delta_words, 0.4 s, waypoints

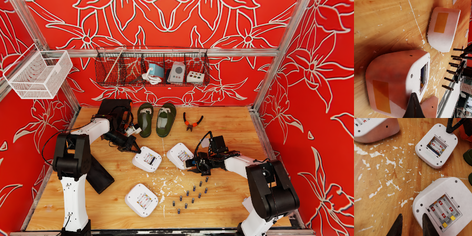R 61 804 408, -76 64 13, -12 -34 93, 25. L -190 806 496, 70 70 -14, 64 -71 -31, 0. Camera 873, 0 75 67, 100 0 0

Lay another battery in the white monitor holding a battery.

R right 77 up 20 near 36 tipnear 13 cw 17 tipleft 25 open 1 L left 7 down 17 near 7 tipnear 2 tipleft 4
